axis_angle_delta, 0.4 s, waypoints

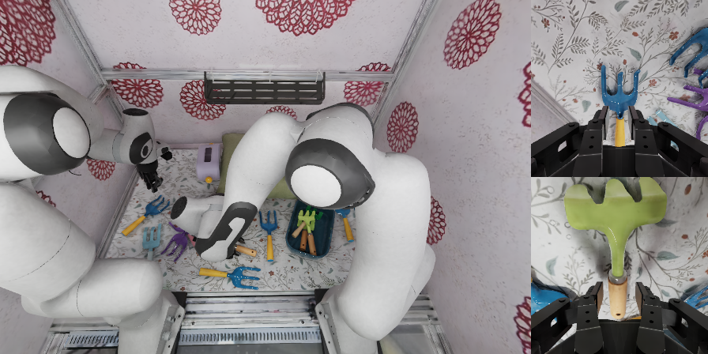R 209 48 36, 2 -43 -90, 93 -31 17, 38. L 426 401 129, -14 17 -97, -58 -81 -5, 23. Camera -129 -35 868, 63 -2 -78, -2 -100 1

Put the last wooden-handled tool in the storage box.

right position: 0.1 0.4 -0.3; rotation: -0.13 0.18 -0.98 0.4; gripper: 0.0
left position: 0.0 0.0 0.0; gripper: 2.2
